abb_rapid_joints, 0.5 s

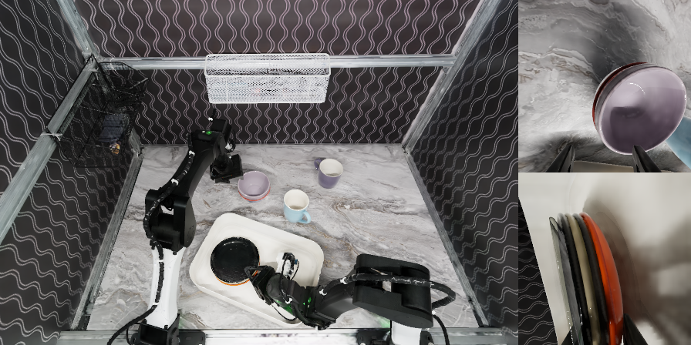R joints 72 108 34 46 22 101, 187 85 40, 59 67 -44, -30 -32 -90, 30. L joints -15 132 126 -70 13 -22, 482 142 124, 17 -28 -94, 8 -95 30, 48. Camera -107 57 894, 62 0 -78, 0 -100 0
T_ROB_R: MoveAbsJ [72.3,108.3,33.8,46.2,21.5,101.5], vmax, fine, tool0;
T_ROB_R: g_MoveTo 29.8;
T_ROB_L: MoveAbsJ [-14.8,131.8,126.4,-69.7,13.2,-21.8], vmax, fine, tool0;
T_ROB_L: g_MoveTo 48.5;

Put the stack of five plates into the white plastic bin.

T_ROB_R: MoveAbsJ [72.3,108.4,33.9,44.9,22.4,101.5], vmax, fine, tool0;
T_ROB_R: g_MoveTo 0.0;
T_ROB_L: g_MoveTo 48.1;
